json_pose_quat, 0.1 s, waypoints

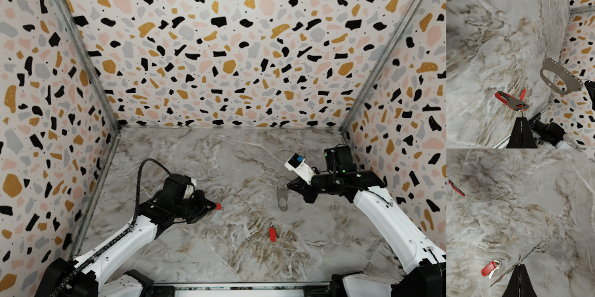R 295 -171 192, 37 57 -73, 81 -59 -5, 2. L 250 89 137, 35 -72 -59, 22 -56 80, 2. Camera -115 75 875, 64 -2 -77, -1 -100 2
{"right": {"position": [0.295, -0.171, 0.192], "rotation": [0.187, -0.832, -0.415, -0.318], "gripper": 0.002}, "left": {"position": [0.250, 0.089, 0.137], "rotation": [0.436, 0.875, 0.179, 0.112], "gripper": 0.002}}

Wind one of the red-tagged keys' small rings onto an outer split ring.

{"right": {"position": [0.310, -0.189, 0.184], "rotation": [0.158, -0.844, -0.385, -0.339], "gripper": 0.000}, "left": {"position": [0.259, 0.094, 0.139], "rotation": [0.454, 0.851, 0.214, 0.153], "gripper": 0.000}}
